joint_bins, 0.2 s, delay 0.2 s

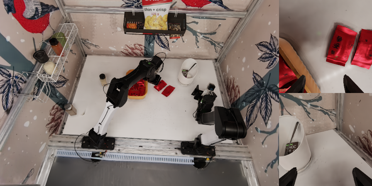R joints -1 87 12 65 15 7, 362 -359 133, 94 -28 -17, -30 -95 -8, 85. L joints -36 138 127 -61 1 -11, 432 -21 89, 25 -19 -95, -44 -90 6, 59. Camera -188 40 974, 51 3 -86, 6 -100 0

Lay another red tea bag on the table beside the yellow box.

128 128 128 128 128 128 255 136 133 139 118 128 122 181
